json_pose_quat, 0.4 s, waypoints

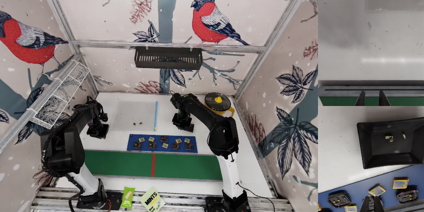R 383 -94 76, -1 -1 -100, -35 -94 1, 5. L 297 364 78, -1 0 -100, 0 -100 0, 19. Camera -82 29 809, 66 2 -75, 4 -100 1
{"right": {"position": [0.383, -0.094, 0.076], "rotation": [0.005, 0.984, -0.178, -0.005], "gripper": 0.005}, "left": {"position": [0.297, 0.364, 0.078], "rotation": [0.001, 1.000, 0.000, -0.006], "gripper": 0.019}}

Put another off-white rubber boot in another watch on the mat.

{"right": {"position": [0.346, -0.034, 0.071], "rotation": [0.005, 0.996, -0.094, -0.005], "gripper": 0.002}, "left": {"rotation": [0.002, 1.000, 0.001, -0.006], "gripper": 0.020}}
